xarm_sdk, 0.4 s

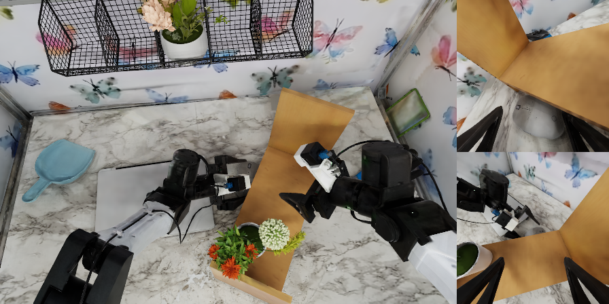R 372 -174 192, 56 60 -58, 73 -69 0, 93. L 441 -75 59, 20 -91 -36, -90 -2 -44, 92. Camera 151 1 767, 47 -6 -88, -12 -99 0
right.set_servo_cartesian([372.3, -174.0, 192.0, -179.7, -54.7, 46.5])
right.set_gripper_position(850)
left.set_servo_cartesian([441.2, -74.9, 58.6, -129.0, -55.3, -134.1])
left.set_gripper_position(844)

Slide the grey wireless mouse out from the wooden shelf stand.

right.set_servo_cartesian([372.2, -174.0, 191.9, -179.6, -54.7, 46.5])
left.set_servo_cartesian([444.3, -90.1, 42.1, -129.2, -55.3, -134.7])
left.set_gripper_position(847)
